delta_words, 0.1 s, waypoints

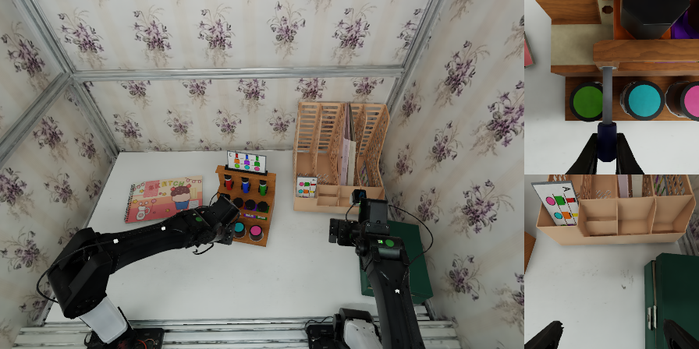R 250 695 383, 5 78 62, 100 1 -8, 88. L -131 793 429, 9 87 49, 98 2 -21, 15. Camera 873, 0 76 65, 100 0 0

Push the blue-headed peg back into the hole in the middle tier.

R right 0 tipaway 0 open 1 L right 9 down 1 away 30 tipaway 1 ccw 1 tipright 1 close 15
